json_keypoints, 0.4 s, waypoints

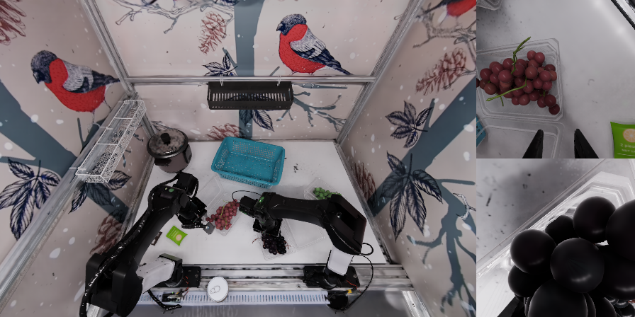R 159 -73 42, -2 -17 -99, -39 -91 16, 52. L 184 198 130, 7 -33 -94, -73 63 -27, 26. Camera -126 53 880, 64 0 -77, 0 -100 0
{"right": {"points": [161.6, -53.1, 160.4, 173.1, -40.7, 36.3, 145.5, -105.7, 47.9]}, "left": {"points": [175.3, 237.6, 242.8, 166.9, 212.8, 123.5, 200.2, 184.2, 135.8]}}

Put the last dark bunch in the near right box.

{"right": {"points": [162.0, -43.0, 218.4, 175.9, -28.8, 94.6, 147.5, -94.8, 105.1]}, "left": {"points": [173.7, 227.9, 226.7, 163.8, 203.9, 107.3, 198.9, 176.7, 118.6]}}
